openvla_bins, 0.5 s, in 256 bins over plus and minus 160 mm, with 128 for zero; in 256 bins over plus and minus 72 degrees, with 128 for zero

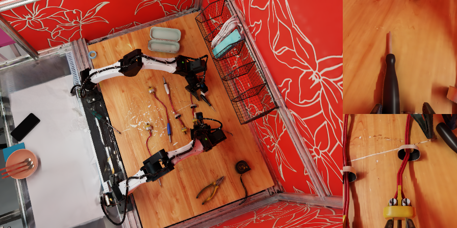R 131 51 1382, -18 -52 84, 98 -19 9, 14. L 164 -97 1452, 46 77 44, -81 57 -15, 40. Camera 1400, 1 -26 -97

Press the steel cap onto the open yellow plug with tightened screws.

128 128 128 128 128 128 19 90 150 129 138 159 149 112
